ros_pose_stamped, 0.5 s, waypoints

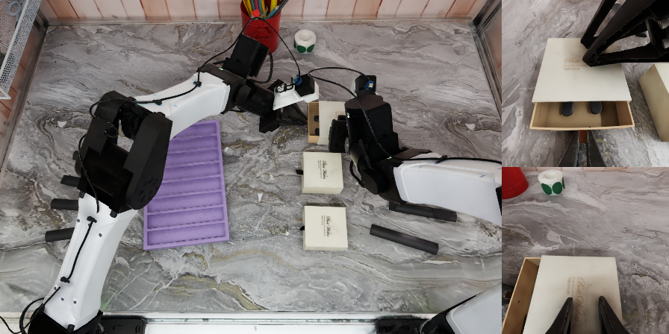R 416 -187 50, 78 0 -62, -2 -100 -3, 27. L 436 -94 26, -7 -83 -55, -100 7 2, 8. Camera 29 8 693, 40 1 -92, 0 -100 -1
right_pose: {position: {x: 0.4158, y: -0.1867, z: 0.0502}, orientation: {x: -0.901, y: 0.016, z: -0.433, w: 0.007}}
right_gripper: {position: 0.0267}
left_pose: {position: {x: 0.4358, y: -0.0943, z: 0.0259}, orientation: {x: 0.601, y: -0.642, z: 0.319, w: 0.354}}
left_gripper: {position: 0.0084}

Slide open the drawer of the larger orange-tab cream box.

right_pose: {position: {x: 0.4086, y: -0.1941, z: 0.0420}, orientation: {x: -0.909, y: 0.018, z: -0.416, w: -0.005}}
right_gripper: {position: 0.0260}
left_pose: {position: {x: 0.4357, y: -0.0543, z: 0.0259}, orientation: {x: 0.609, y: -0.643, z: 0.311, w: 0.345}}
left_gripper: {position: 0.0065}
